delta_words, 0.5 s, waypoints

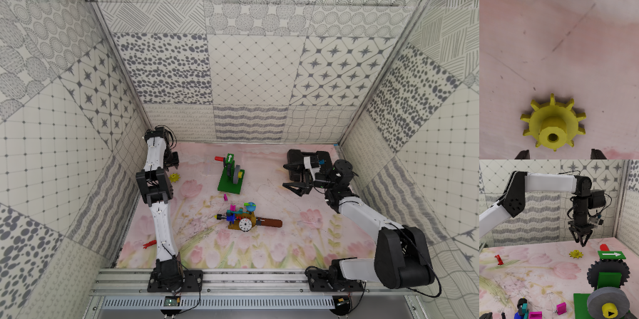R 188 602 420, -99 0 17, 17 1 99, 79. L -341 818 611, -1 100 7, 95 -1 31, 42. Camera 888, 1 77 64, 100 -2 0

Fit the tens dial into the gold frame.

R tipaway 0 open 1 L down 47 near 14 tipnear 4 tipright 1 open 1
